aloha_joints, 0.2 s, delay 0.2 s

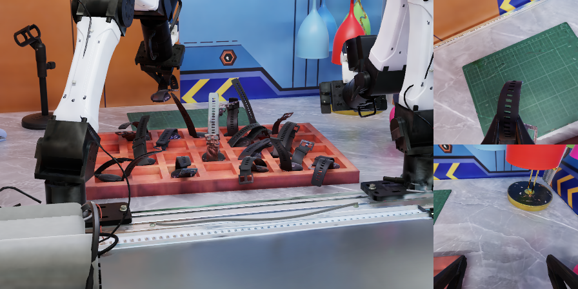R joints 4 89 19 46 11 3, 374 -317 82, 91 -15 -40, -14 -99 4, 96. L joints -26 131 114 -37 -3 1, 535 68 115, 56 -18 -81, -40 -91 -7, 20. Camera -1071 299 471, 93 -21 -30, -22 -98 0
[-0.447, 2.288, 1.990, -0.643, -0.061, 0.019, 0.20, 0.062, 1.553, 0.335, 0.801, 0.191, 0.047, 1.00]

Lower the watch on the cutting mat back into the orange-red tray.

[-0.512, 1.989, 1.828, -0.789, -0.126, -0.063, 0.15, 0.062, 1.553, 0.335, 0.801, 0.191, 0.047, 1.00]
